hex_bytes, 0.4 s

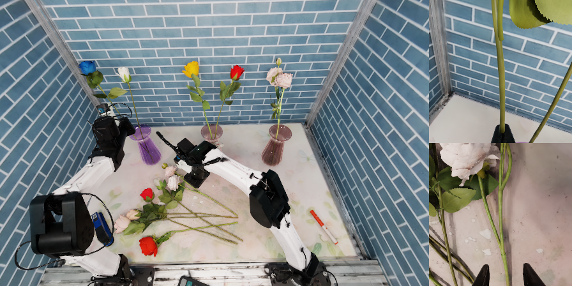R -90 740 391, -17 98 11, 58 1 81, 30. L -397 560 587, -21 21 96, 95 -21 25, 1. Camera 846, -1 78 63, 100 2 0

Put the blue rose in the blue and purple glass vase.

84A7D184D7F97D47DDAC47678098167ED7DB80CFFF
